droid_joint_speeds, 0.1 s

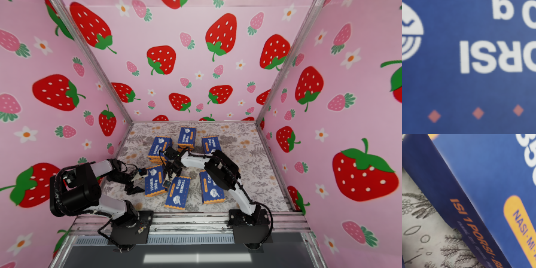R joints 57 129 92 -30 -25 -105, 222 155 34, -16 54 -83, 28 83 49, 0. L joints 28 91 38 -55 30 106, 175 303 30, 1 -57 -82, -96 -25 16, 89. Camera -73 -51 800, 64 -1 -77, -1 -100 0

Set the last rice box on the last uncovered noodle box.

[-0.01, 0.00, 0.01, -0.01, 0.00, -0.01, 1.00, -0.01, 0.00, 0.01, -0.01, 0.00, 0.00, 0.05]
